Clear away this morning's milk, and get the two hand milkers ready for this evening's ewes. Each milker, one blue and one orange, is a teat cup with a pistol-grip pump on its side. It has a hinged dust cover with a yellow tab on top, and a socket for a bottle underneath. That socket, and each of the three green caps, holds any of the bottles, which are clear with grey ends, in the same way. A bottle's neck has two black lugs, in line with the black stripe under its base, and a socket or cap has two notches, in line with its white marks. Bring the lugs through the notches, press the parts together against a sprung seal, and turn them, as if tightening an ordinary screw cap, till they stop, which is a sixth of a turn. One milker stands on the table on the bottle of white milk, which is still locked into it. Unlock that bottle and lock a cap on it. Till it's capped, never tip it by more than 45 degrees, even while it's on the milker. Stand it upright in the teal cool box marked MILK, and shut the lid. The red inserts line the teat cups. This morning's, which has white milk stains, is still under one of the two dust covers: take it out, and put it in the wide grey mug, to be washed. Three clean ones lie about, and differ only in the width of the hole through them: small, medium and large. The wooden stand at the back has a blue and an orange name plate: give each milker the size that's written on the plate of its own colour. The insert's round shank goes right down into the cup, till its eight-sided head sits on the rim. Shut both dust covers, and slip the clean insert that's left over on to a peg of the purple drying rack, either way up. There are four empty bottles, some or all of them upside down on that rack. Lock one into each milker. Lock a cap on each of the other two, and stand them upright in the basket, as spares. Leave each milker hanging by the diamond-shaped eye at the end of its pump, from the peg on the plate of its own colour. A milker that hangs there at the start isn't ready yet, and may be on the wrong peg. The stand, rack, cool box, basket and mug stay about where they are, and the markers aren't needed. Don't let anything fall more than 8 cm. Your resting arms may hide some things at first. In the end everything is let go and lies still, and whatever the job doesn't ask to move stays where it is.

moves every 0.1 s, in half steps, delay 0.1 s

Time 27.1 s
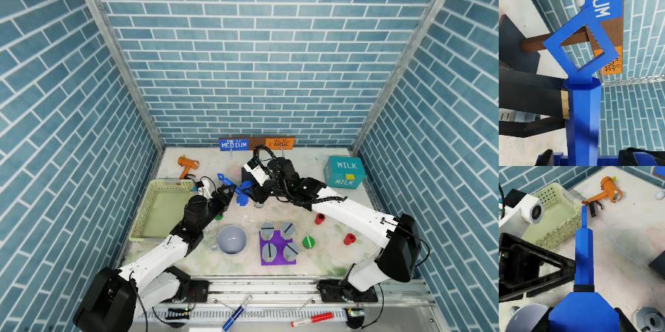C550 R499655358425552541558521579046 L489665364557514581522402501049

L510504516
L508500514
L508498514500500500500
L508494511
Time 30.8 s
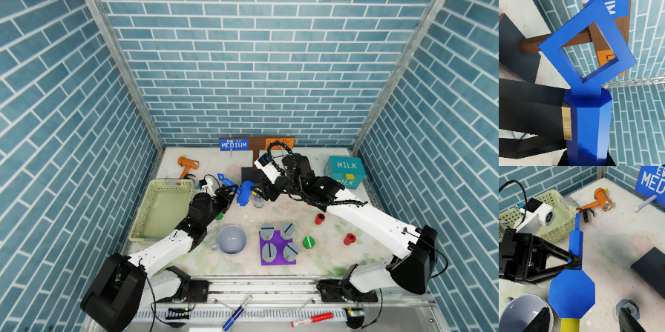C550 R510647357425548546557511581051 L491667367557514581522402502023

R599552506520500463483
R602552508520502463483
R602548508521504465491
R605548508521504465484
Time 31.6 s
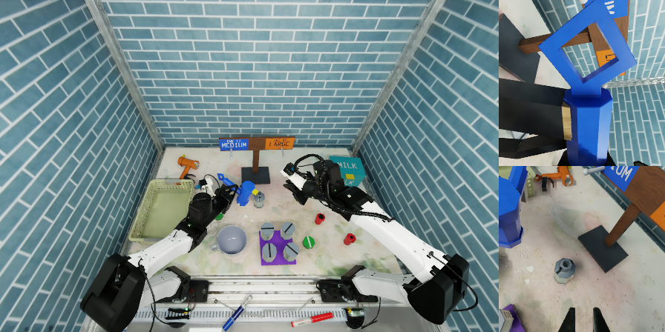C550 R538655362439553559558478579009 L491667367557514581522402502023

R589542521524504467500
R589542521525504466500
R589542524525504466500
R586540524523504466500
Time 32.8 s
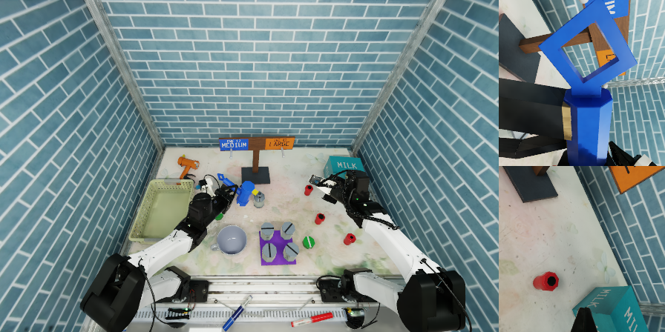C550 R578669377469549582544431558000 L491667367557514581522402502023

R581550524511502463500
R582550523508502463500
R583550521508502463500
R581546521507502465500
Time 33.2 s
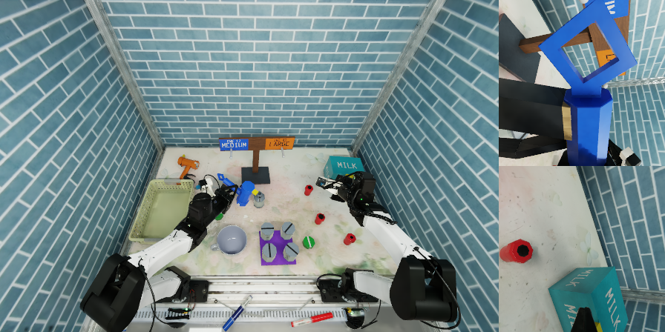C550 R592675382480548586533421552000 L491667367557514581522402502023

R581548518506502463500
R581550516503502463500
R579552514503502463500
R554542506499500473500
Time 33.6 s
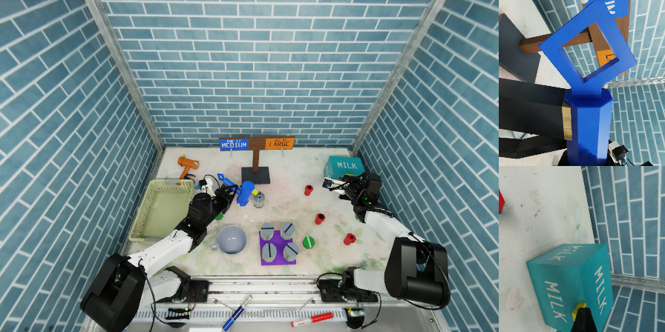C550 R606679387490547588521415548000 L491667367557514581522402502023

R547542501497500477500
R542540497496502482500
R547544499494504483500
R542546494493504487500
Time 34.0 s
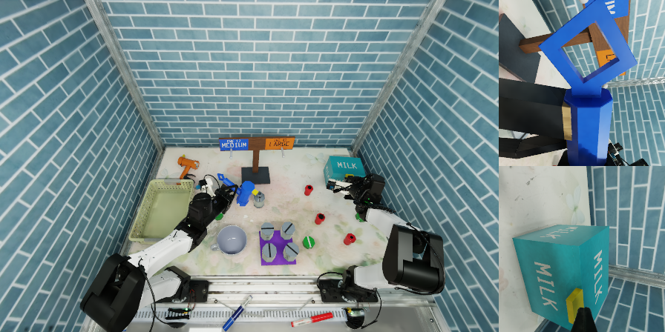C550 R614683389496546589512412546000 L491667367557514581522402502023

R535542493493504490500
R525534492494504492500
R520534492492502494500
R517534489492504497500
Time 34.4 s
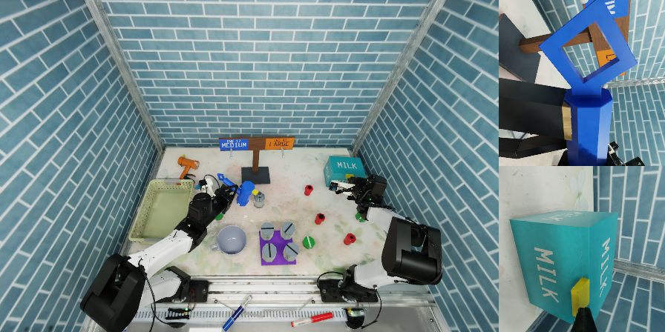C550 R618686390500546589508412546000 L491667367557514581522402502023

R521538487492504497500
R521536487492506497500
R521536487490504499500
R518536487490504499500
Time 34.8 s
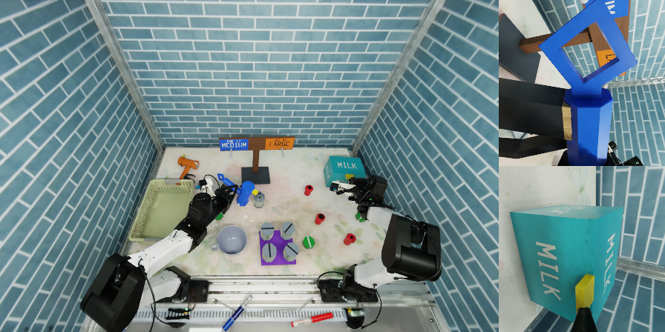C550 R621688390501547588507412547000 L491667367557514581522402502023

R514532486492504500500
R508526489493502499500
R506522489494502500500
R506522489493502501500
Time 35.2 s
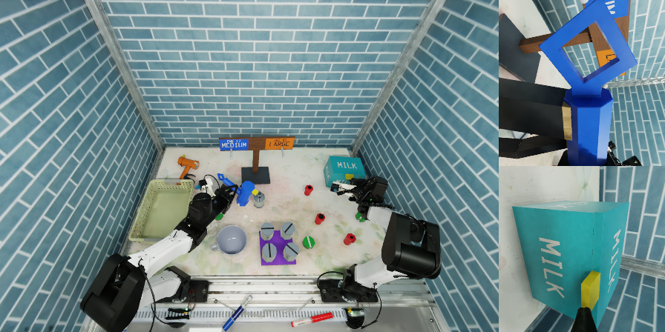C550 R622689390502548588507412547000 L491667367557514581522402502023

R506524486493502501500
R506526486492502500500
R504524487492502500500
R500524489493502501500
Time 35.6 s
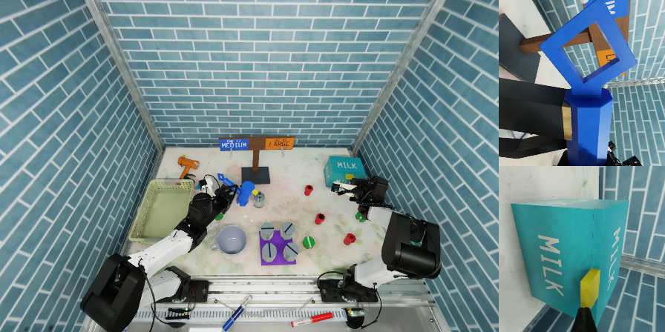C550 R623689390503548588507412547000 L491667367557514581522402502023

R500520489493502501500
R500514492
R501506496
R503504497
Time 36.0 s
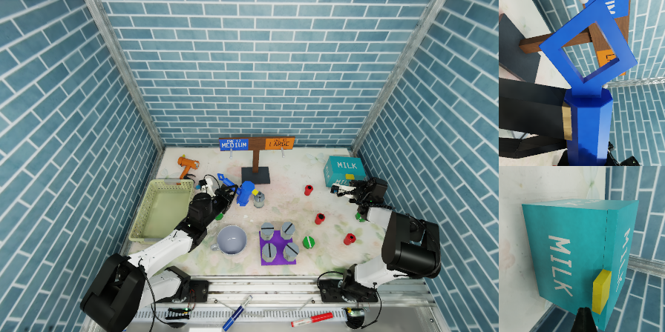C550 R622691389503550587507413549000 L491667367557514581522402502023

R503504497
hold
hold
hold
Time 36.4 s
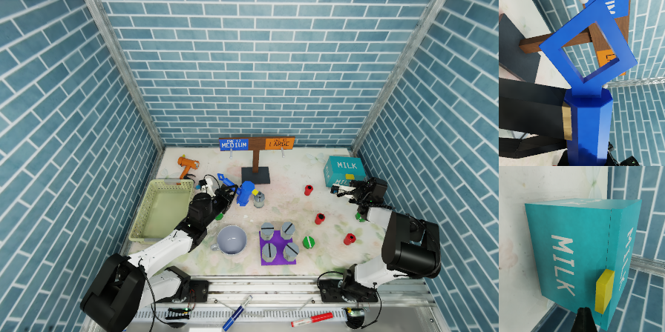C550 R622692388503551586508414550000 L491667367557514581522402502023

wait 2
R500502511
R499504521
R501514538
R503512554
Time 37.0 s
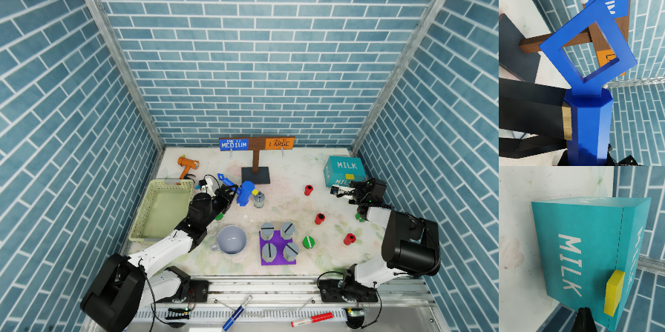C550 R623695388503553585509416553000 L491667367557514581522402502023

R504498558506498500500
R499486552506498500500
R499454541507498501500
R496438530504498501500
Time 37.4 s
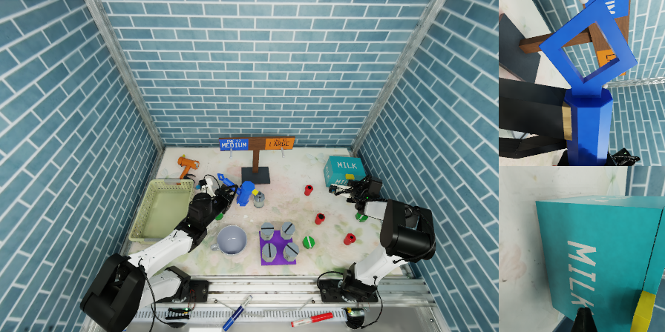C550 R624699393503556583509417556000 L491667367557514581522402502023

R494416525
R493394527
R493374538507500501500
R496364549510500499500
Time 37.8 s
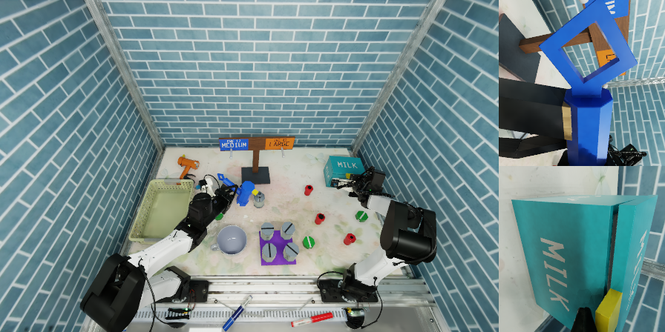C550 R625693396503559581510419558000 L491667367557514581522402502023

R497360568516500499500
R499362575516500499500
R499384581513500501500
R499412583507500501500
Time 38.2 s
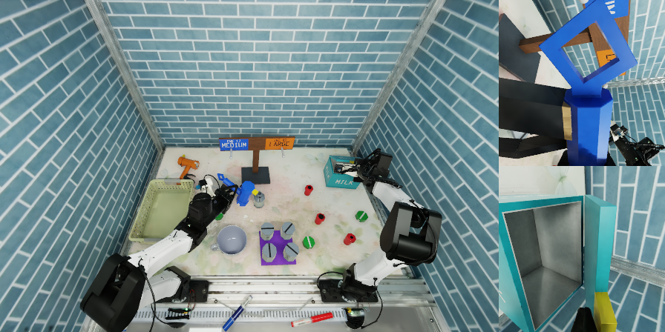C550 R626674406504555584508416554000 L491667367557514581522402502023

R497442585
R496450586
R494462565
R494468568
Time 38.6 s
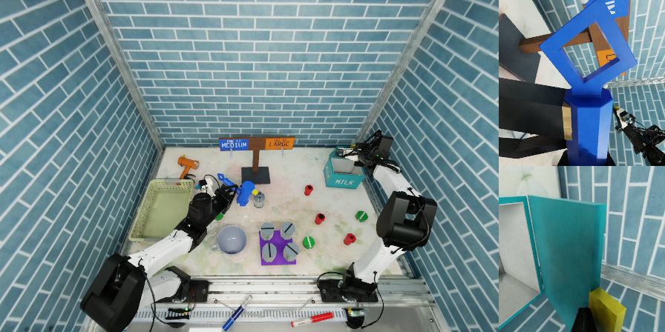C550 R627665419504554584507416554000 L491667367557514581522402502023

R494470574506500503500
R493472564506500503500
R492476559508500503500
R492476554508500503500
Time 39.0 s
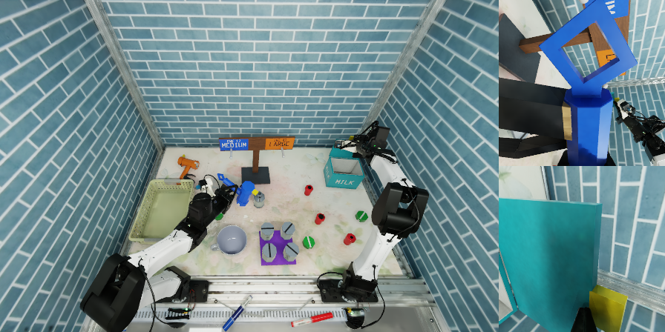C550 R628664428504554584507416554000 L491667367557514581522402502023

R490476555508498503500
R490478550508498503500
R489476531507498501500
R486474520508498503500
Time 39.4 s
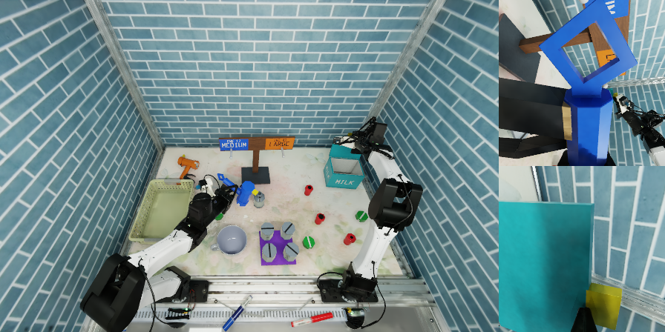C550 R629665435504554584507416553000 L491667367557514581522402502023

R486470503507498501500
R489468494507500501500
R490466487507500501500
R490464482507500501500
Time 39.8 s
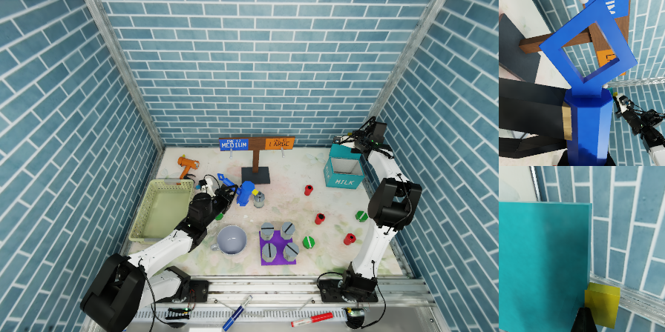C550 R629665435504554584507416554000 L491667367557514581522402502023

R490456484510500501500
R490440484513500501500
R489436486514500500500
R489438483514500500500
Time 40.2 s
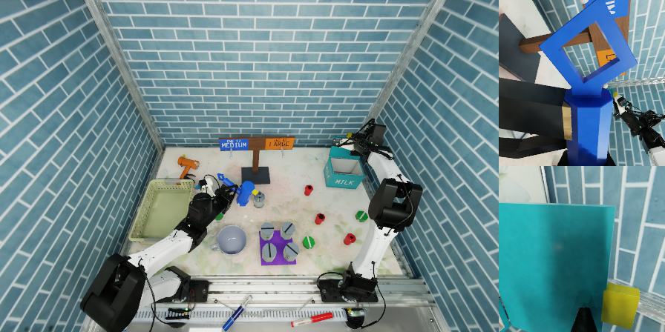C550 R628667433503556583508417556000 L491667367557514581522402502023

R487442482513500501500
R490446487513500501500
R492446494514500500500
R490448499513500501500
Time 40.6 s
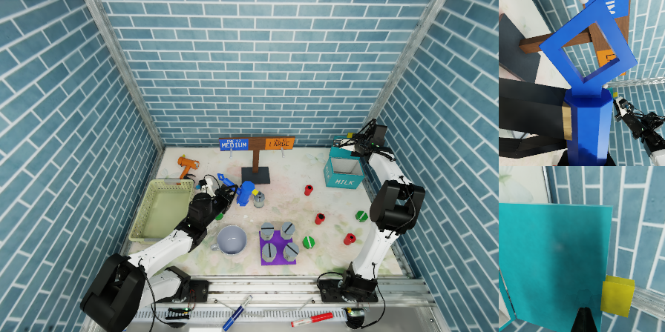C550 R628666431503556583508417556000 L491667367557514581522402502023

R490450499513500501500
R492448500514500500500
R492448500514498500500
R493452499513500501500
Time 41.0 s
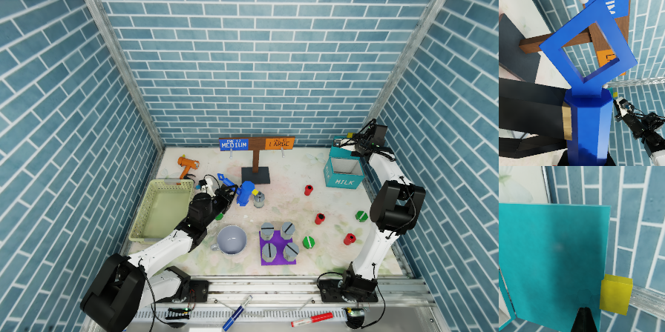C550 R628665430504555583508417555000 L491667367557514581522402502023

R494464500510500501500
R494484503
hold
R499508501
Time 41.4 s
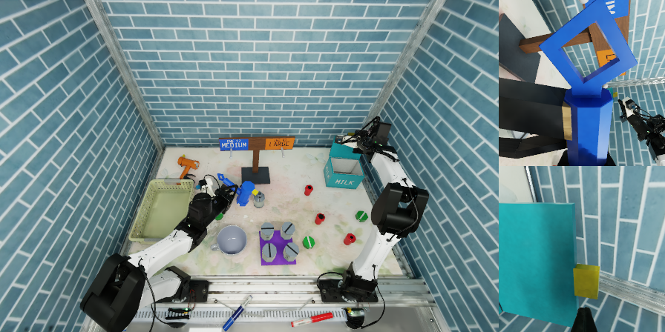C550 R628658430504551586509414550000 L491667367557514581522402502023

R499508501
R499508501
R497508503
R500508503
R500508503
R501508501
R500508503
R500508503
R500508503
R501508501
R501508501
R501508501
R500506503
R500506500
R500502500
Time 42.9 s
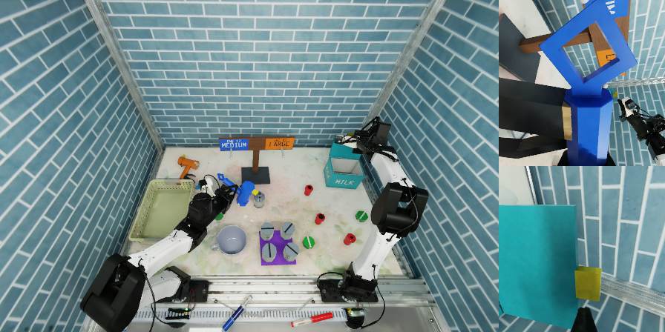C550 R627659430504551586509414551000 L491667367557514581522402502023

hold
hold
R503504489499504507514
R508508477497510514507
R513520450493518524518
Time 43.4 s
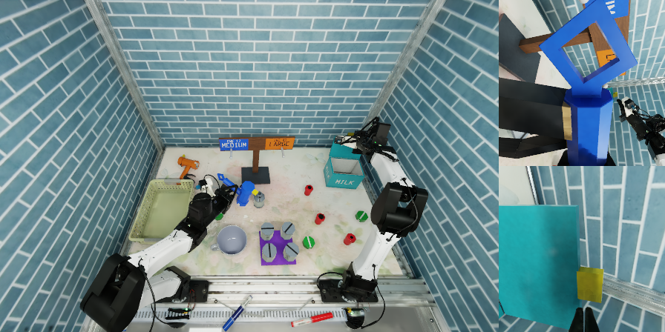C550 R627660430503552586510415551006 L491667367557514581522402502023

R516524428490526533512
R516500436494522525510
R517482429499526527518
R514484424500528528518
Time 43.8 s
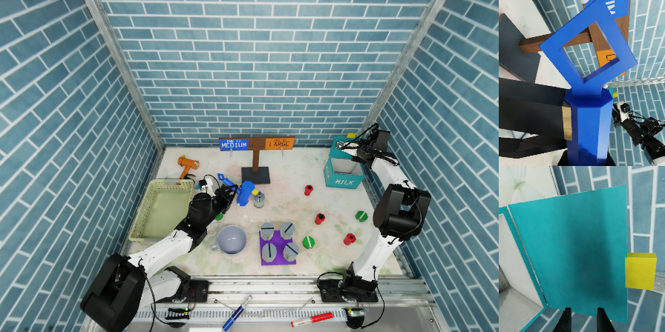C550 R629668423504558581526421555025 L491667367557514581522402502023

R510496428497524525509
R511504426494526528518
R510510422494528531517
R506510429493524527509
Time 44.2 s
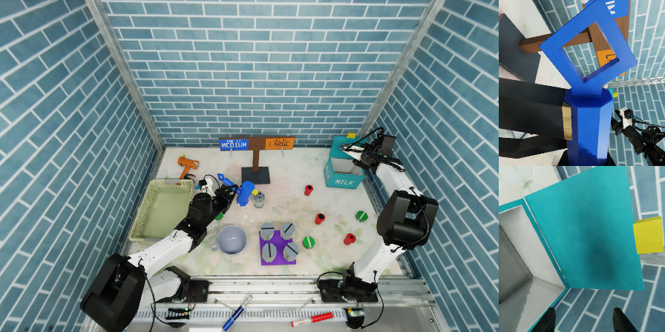C550 R630670413506560580541426553050 L491667367557514581522402502023

R503512424493526530513
R503512421493528533512
R499512431493522527507
R499518425493524530500
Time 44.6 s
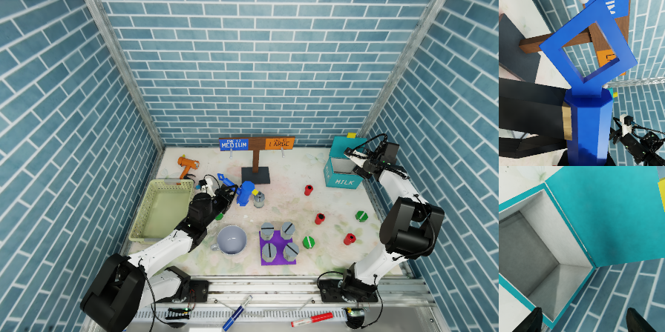C550 R631674403507565576557435550067 L491667367557514581522402502023

R494522424493526533500
R493520434494522528500
R494520432493524530500
R493522428493528533500
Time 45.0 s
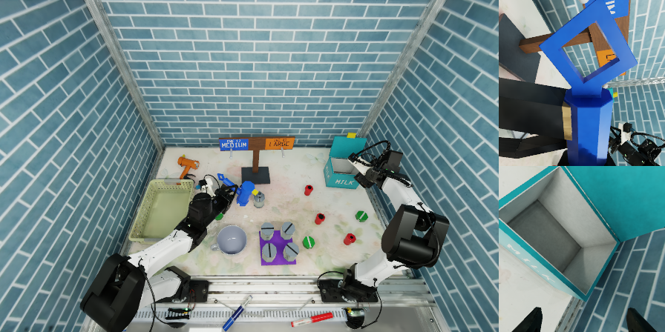C550 R631678394507568573570445545067 L491667367557514581522402502023

R491536412490532538500
R490540405489534542500
R490542408489536542500
R489544412489536542500
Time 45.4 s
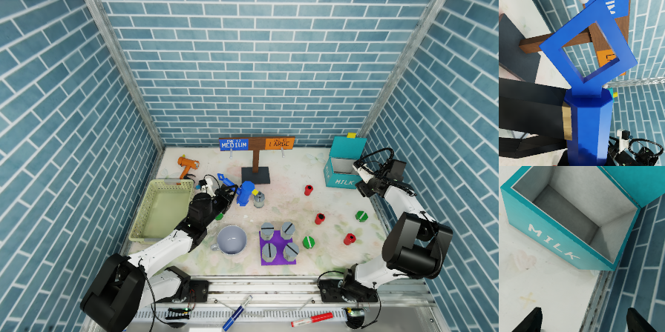C550 R631684383507572569584459535067 L491667367557514581522402502023

R489548415489536542500
R490552417489536542500
R496556417487534541500
R497554421487532538500
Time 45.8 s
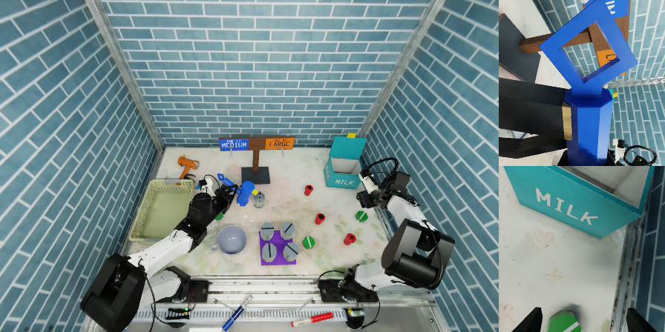C550 R631692371505577563595478520067 L491667367557514581522402502023

R493538439490524530500
R491532449493518524500
R493528456494514520500
R496528456493514518500
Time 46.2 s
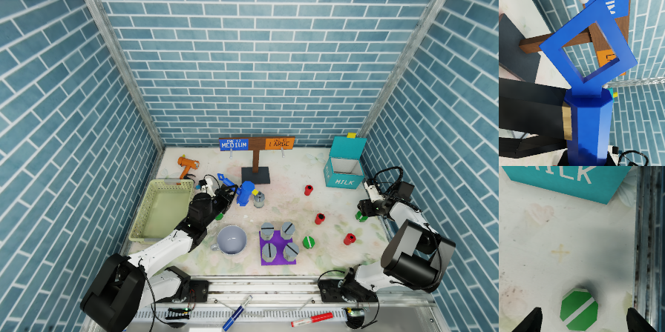C550 R632698363503581559599491507067 L491667367557514581522402502023

R497526460494512517500
R493522467494510514500
R492522469496508513500
R490520473494506511500
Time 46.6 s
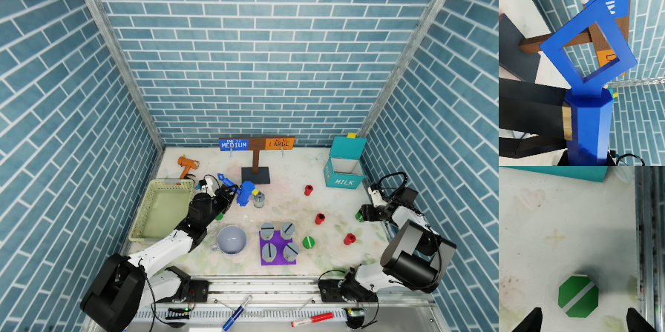C550 R634702359503582557600496501067 L491667367557514581522402502023

R492518475496504510500
R493516476496504510500
R492520475496504510500
R492518477494504508500
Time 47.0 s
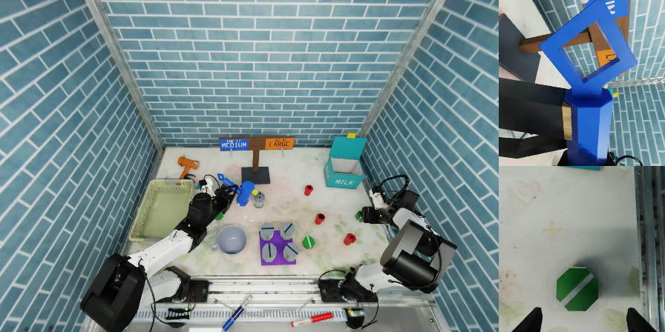C550 R634703356502582556600498498067 L491667367557514581522402502023

R489516483496502507500
R489512486496500507500
R489512486496500507500
R489510486496500507500
R487510487496500507500
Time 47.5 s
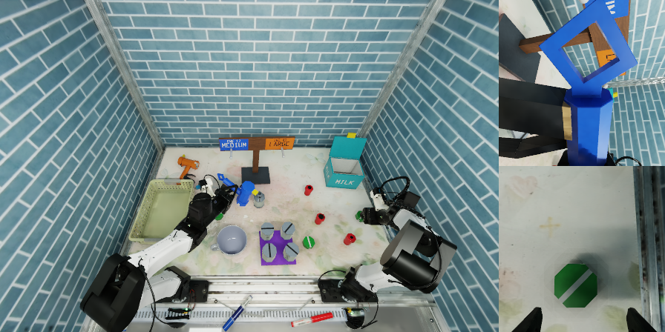C550 R635704356503583556600499497067 L491667367557514581522402502023

R487510487496500507500
R489510489497500506500
R492506492
R494502494
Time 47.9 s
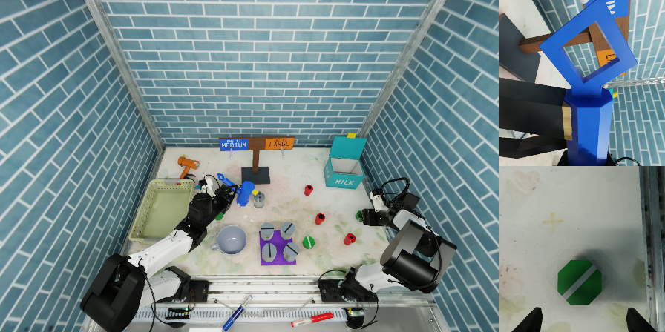C550 R634705354501583555600501497067 L491667367557514581522402502023

hold
hold
hold
hold
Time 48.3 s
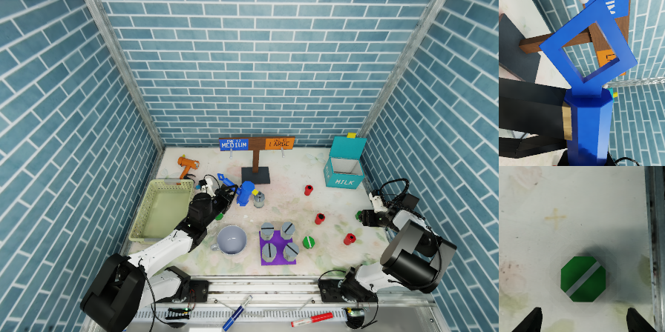C550 R633706354500584555600502497067 L491667367557514581522402502023

R501496501
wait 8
R503504508
R504508516503502497500
R506520525
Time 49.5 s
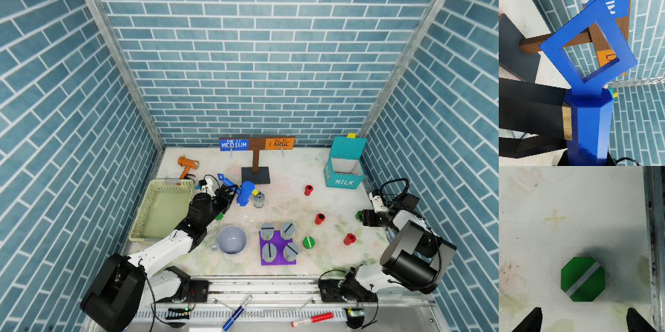C550 R633705354500583555600502496067 L491667367557514581522402502023

R507532533
R503546531
R503546525
R507540521
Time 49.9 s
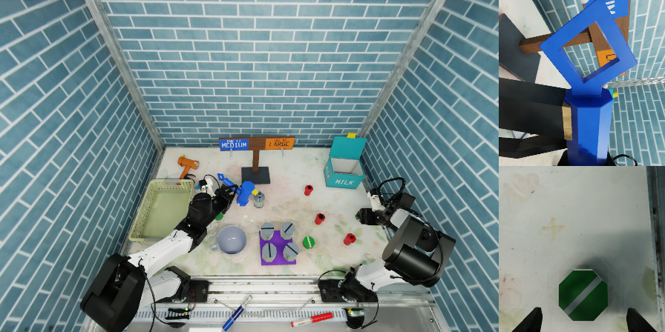C550 R633709357500583556600503496067 L491667367557514581522402502023

R510526518500502494500
R508524514
R506524511
R503528508496500496500
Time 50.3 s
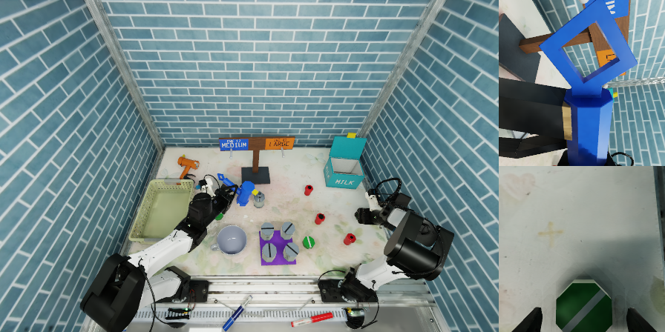C550 R633712360500582557600503496067 L491667367557514581522402502023

R504532507
R503530506
R503528506494500497500
R503522503
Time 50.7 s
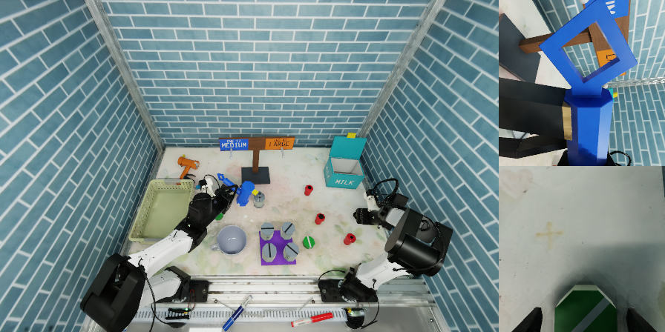C550 R632714360499582557600504496067 L491667367557514581522402502023

R506518503
R506514503
R506512503
R506512503
R506512503
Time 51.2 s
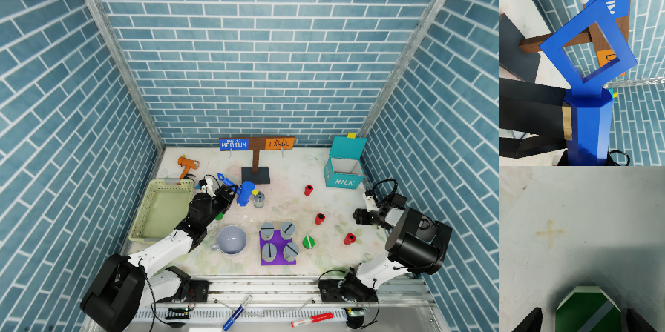C550 R632715360499583556600504496067 L491667367557514581522402502023

R506510503
R506506503
R506500503
R503498503
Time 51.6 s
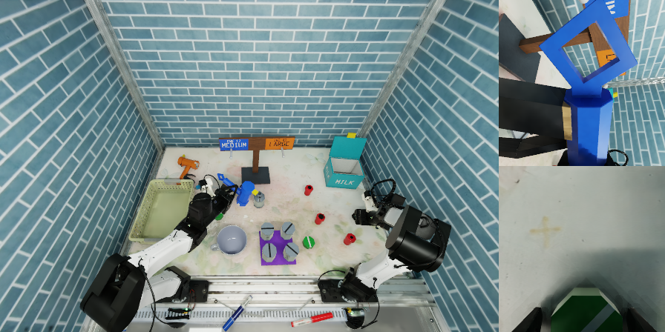C550 R633717360500584555600503496067 L491667367557514581522402502023

hold
hold
R500500500500500500460
R501500501500500500460
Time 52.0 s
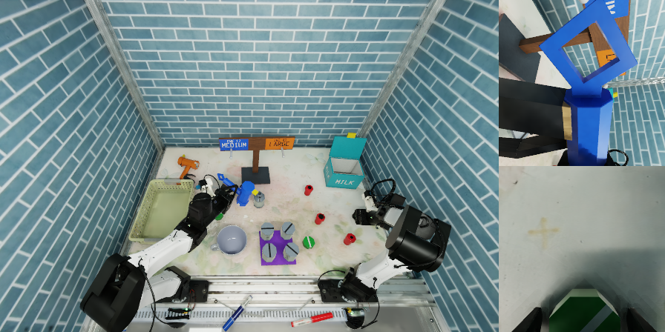C550 R633717360500584555600502496058 L491667367557514581522402502023

R500500500500500500460
R499500501501500501460
R499500501501500501460
R499500501501500501460
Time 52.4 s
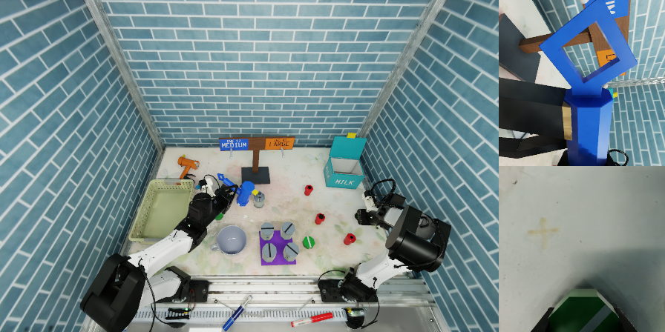C550 R633717361501584555600502496045 L491667367557514581522402502023

R499498501
R500500500
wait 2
R496490496497498503490 L499504482499516501490
R490484490494498506490 L496510462496530504490
R480466494496498507490 L475512443496538504490
R473450499499496507490 L458514429496542504490
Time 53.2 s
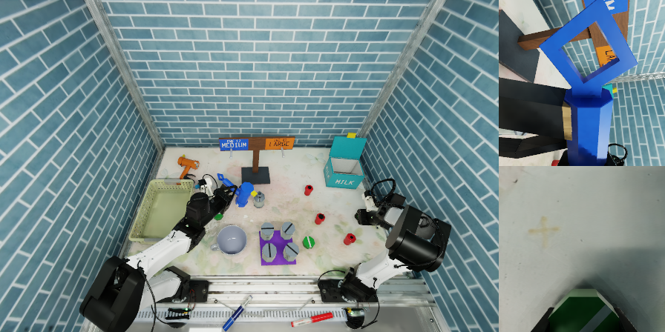C550 R632717360500585553600503496045 L489666365561514578522402500023

R469440503503494506490 L459518428494542506490
R449440511504490507490 L456520436493534504490
R431446513503486511490 L452522443492526503490
R422456513501484513490 L449522452493518501490
